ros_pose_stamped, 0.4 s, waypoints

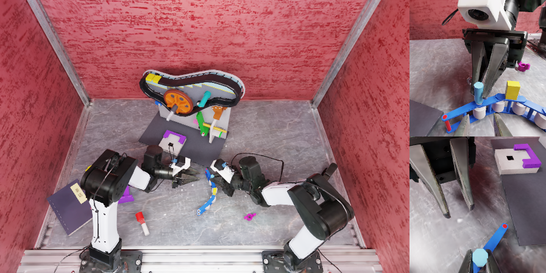R 291 -45 64, 37 78 -51, 90 -43 0, 12. L 295 24 77, -5 -99 -16, -100 5 1, 25. Camera -132 21 962, 57 -3 -82, -1 -100 3
right_pose: {position: {x: 0.2908, y: -0.0453, z: 0.0636}, orientation: {x: -0.734, y: -0.465, z: -0.418, w: 0.265}}
right_gripper: {position: 0.0122}
left_pose: {position: {x: 0.2945, y: 0.0238, z: 0.0769}, orientation: {x: 0.529, y: -0.548, z: 0.443, w: 0.473}}
left_gripper: {position: 0.0255}

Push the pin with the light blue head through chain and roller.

right_pose: {position: {x: 0.2843, y: -0.0486, z: 0.0481}, orientation: {x: -0.746, y: -0.465, z: -0.396, w: 0.266}}
right_gripper: {position: 0.0000}
left_pose: {position: {x: 0.2944, y: 0.0238, z: 0.0766}, orientation: {x: 0.529, y: -0.548, z: 0.443, w: 0.473}}
left_gripper: {position: 0.0249}
